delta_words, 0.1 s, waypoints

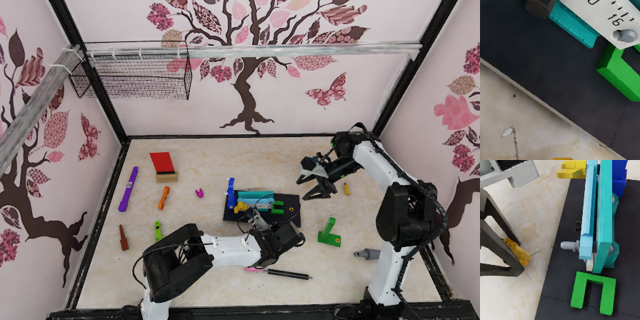R 203 723 477, -75 64 -15, -14 7 99, 60. L 102 852 389, 15 73 66, 78 -50 38, 49. Camera 894, 0 77 64, 100 0 0

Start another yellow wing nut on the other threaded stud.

R down 1 tipaway 0 open 1 L right 27 up 29 away 29 tipaway 15 ccw 5 tipright 11 close 43
